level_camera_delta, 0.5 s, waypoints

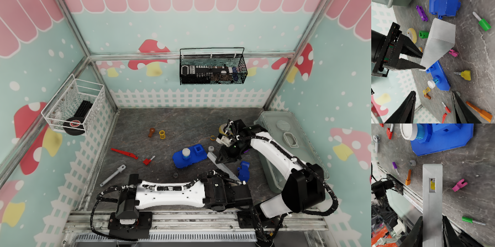R 168 723 344, -56 82 -15, 79 58 20, 24. L 138 669 247, 19 71 68, -18 71 -68, 48. Camera 883, 0 78 63, 100 0 0

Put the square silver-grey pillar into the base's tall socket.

R500500500500500500487 L521496503507507500499
